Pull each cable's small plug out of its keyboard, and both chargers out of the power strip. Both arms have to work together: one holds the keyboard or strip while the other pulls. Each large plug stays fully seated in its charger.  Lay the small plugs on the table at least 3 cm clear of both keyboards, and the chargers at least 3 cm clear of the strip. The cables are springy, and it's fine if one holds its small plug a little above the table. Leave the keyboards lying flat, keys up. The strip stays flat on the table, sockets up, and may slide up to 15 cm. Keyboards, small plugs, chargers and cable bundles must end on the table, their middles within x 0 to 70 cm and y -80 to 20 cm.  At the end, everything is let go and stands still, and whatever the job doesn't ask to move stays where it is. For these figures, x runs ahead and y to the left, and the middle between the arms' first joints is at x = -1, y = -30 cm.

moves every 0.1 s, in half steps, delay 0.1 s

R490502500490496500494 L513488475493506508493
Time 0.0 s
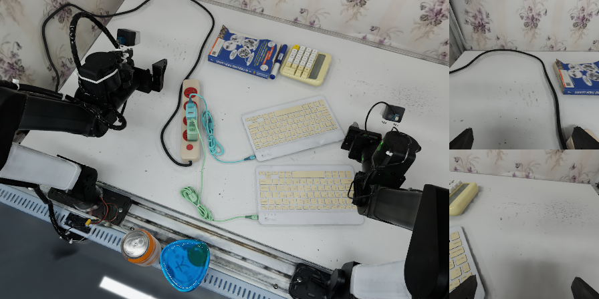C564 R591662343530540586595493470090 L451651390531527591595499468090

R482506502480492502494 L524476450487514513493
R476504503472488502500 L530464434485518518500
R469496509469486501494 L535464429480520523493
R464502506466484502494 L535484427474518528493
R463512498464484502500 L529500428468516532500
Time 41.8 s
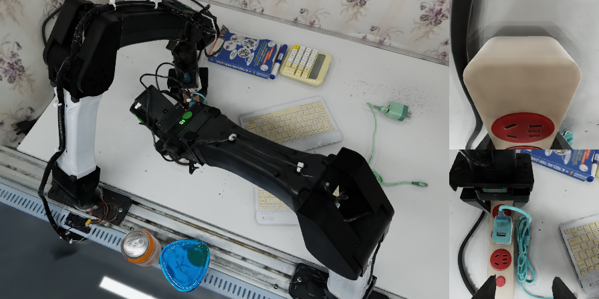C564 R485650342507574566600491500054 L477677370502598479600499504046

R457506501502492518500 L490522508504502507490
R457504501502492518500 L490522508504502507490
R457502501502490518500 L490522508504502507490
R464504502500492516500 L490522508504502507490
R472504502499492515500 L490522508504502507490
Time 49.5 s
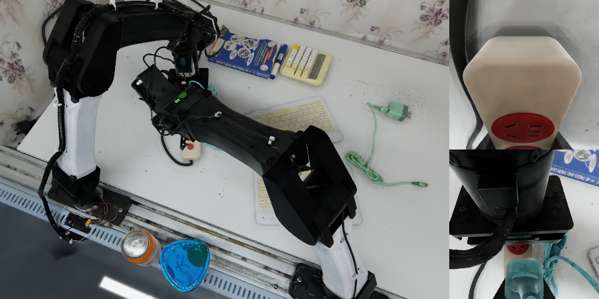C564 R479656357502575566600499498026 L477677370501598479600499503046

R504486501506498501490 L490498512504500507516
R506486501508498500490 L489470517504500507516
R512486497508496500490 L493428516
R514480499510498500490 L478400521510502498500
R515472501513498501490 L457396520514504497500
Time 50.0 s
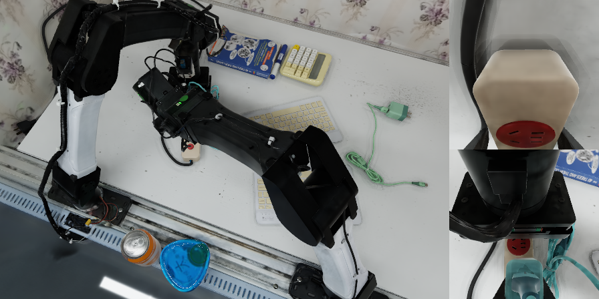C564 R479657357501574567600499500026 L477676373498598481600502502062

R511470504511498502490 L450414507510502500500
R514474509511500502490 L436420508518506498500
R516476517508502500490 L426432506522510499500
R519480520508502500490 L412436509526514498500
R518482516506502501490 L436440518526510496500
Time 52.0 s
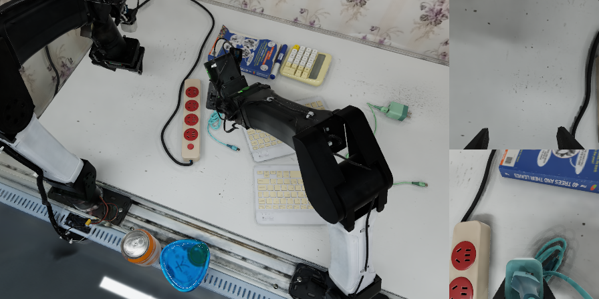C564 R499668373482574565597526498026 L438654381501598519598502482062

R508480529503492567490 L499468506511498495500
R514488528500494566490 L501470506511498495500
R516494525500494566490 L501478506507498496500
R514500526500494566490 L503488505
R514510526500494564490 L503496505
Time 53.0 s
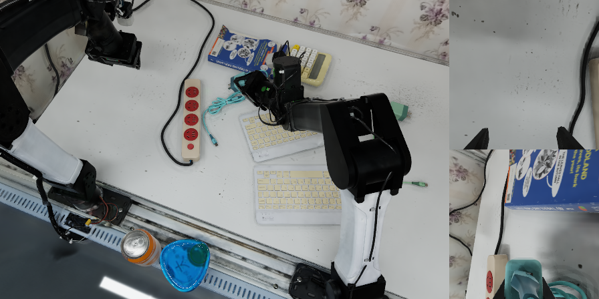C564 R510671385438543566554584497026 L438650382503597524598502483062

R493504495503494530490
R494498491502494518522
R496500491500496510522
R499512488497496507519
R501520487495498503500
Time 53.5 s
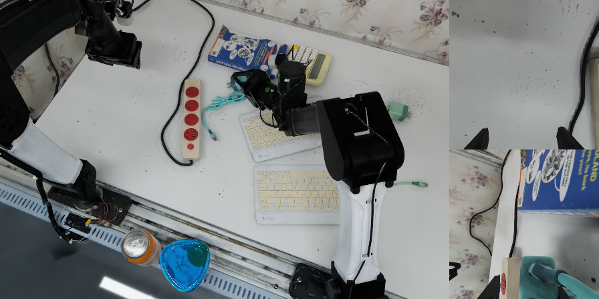C564 R509670387432531566541591501046 L438650382503597524599502483062

R502520489495498503500
R503518493
R520500477
R538484461
R553470445496500493500
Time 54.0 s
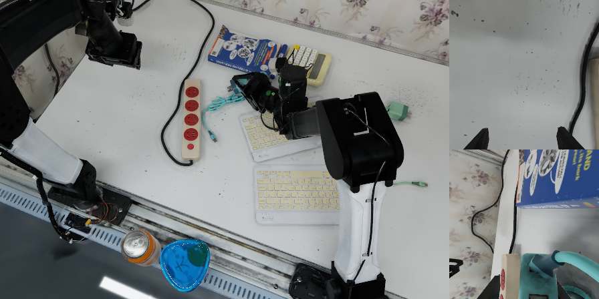C564 R510671384430529565539592501046 L438650382502597524599502483062

R558456440497500484500
R552446441502498471500
R542432441510496461500
R537432438512494452500
R541444436508494445500
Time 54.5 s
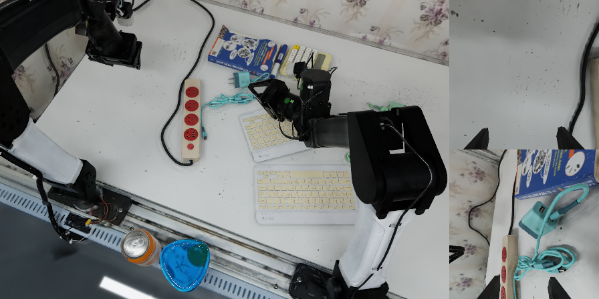C564 R520663373433537565548588500046 L438650382503597524599502483062

R546458432505496441500
R549468428503498440500
R550472423501498438500
R552472423501498438500
R541484444498498453500
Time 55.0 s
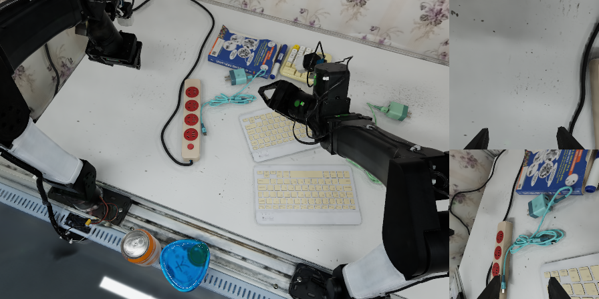C564 R527651361444550566572569508046 L438650382503597524599502483062

R539488444498498455500
R535494447497500458500
R535486445497500460500
R525482457499498467500
R522484460500498471500
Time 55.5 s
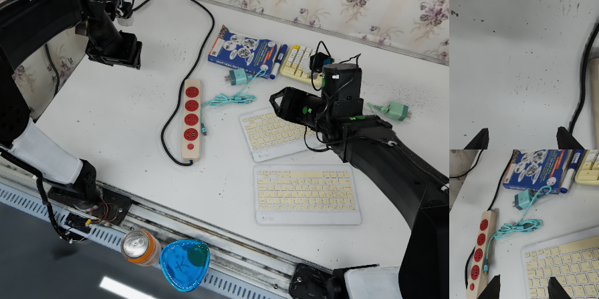C564 R533647353456561566585551510046 L438650382503597524599502483062

R519488465498498474500
R517482465501498475500
R516478470501498477500
R514478472501498479500
R515480474502500481500
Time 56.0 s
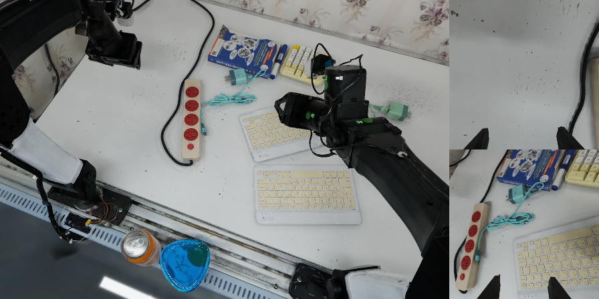C564 R535646349462565566590542511046 L438650382503597524599502483062

R515478474502500481500
R513474477504498483500
R510478479503498485500
R507482484502500489500
R505484487502500491500
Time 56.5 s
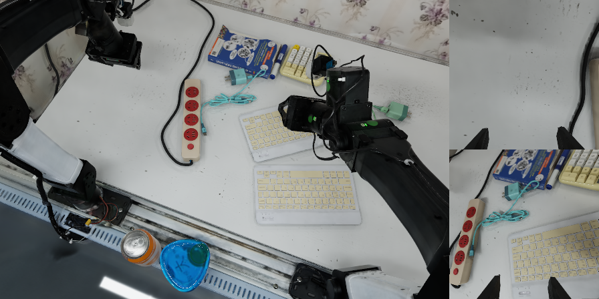C564 R536644347466567566593536512046 L438650382503597524599502483062

R504484489502500491500
R504482489503500493500
R504482489503500493500
R502484491
R503488495
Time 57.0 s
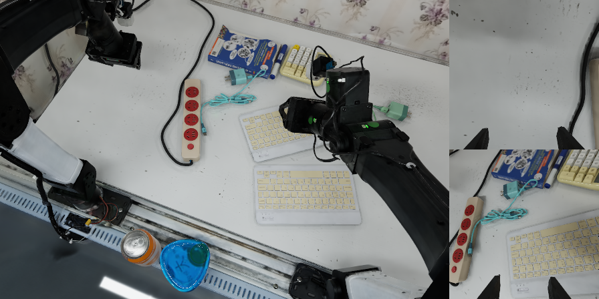C564 R537643345468568566594533512046 L438650382503597524599502483062

R502494500
R500496502
R499494504
R499494504
R499496504
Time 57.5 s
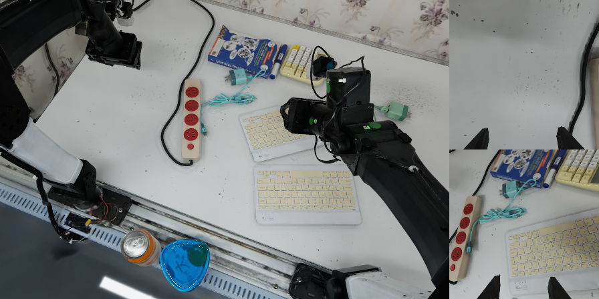C564 R537643345469568566594532512046 L438650382503597524599502483062

hold
hold
hold
hold
hold
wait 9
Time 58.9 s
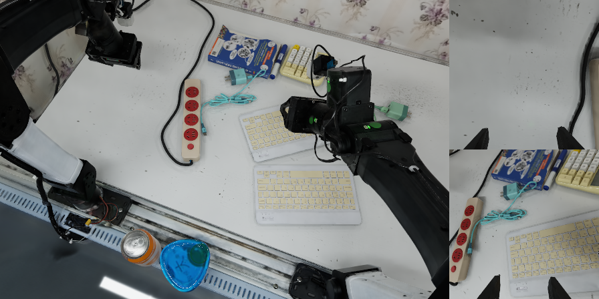C564 R537642345469568566594532512046 L438650382503597524599502483062

done
